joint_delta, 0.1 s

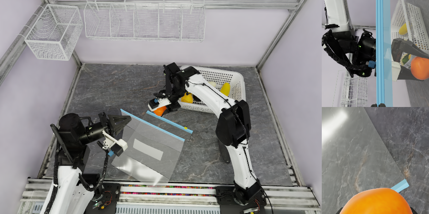R joints 34 131 121 -71 -34 -90, 341 44 127, -20 54 -82, 82 55 17, 58. L joints 2 36 26 2 61 94, 217 160 266, 49 -87 -8, -9 4 -99, 3. Camera -87 29 845, 53 1 -85, 3 -100 0

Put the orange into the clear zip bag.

R530529525516456468494 L500500500500500500497
